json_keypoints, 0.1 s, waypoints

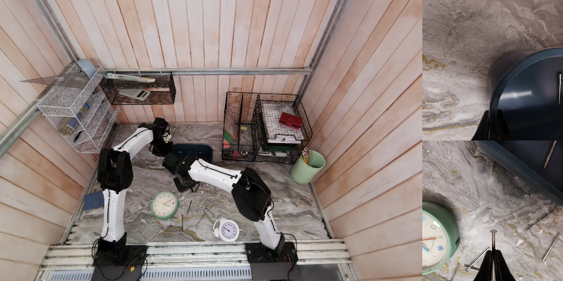R 266 45 88, 22 10 -97, 48 -88 2, 2. L 458 161 55, 11 -19 -98, -7 -98 19, 5. Camera -119 -63 882, 63 -1 -77, -2 -100 -1
{"right": {"points": [240.1, 33.5, 204.1, 261.0, 54.8, 87.3, 271.7, 35.3, 87.8]}, "left": {"points": [445.1, 183.6, 172.2, 457.0, 148.1, 57.4, 458.7, 173.1, 52.7]}}

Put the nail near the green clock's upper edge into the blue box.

{"right": {"points": [240.5, 33.6, 208.0, 263.9, 55.7, 91.9, 273.4, 38.1, 92.2]}, "left": {"points": [446.5, 182.1, 168.8, 458.0, 151.8, 52.8, 459.0, 171.5, 49.5]}}
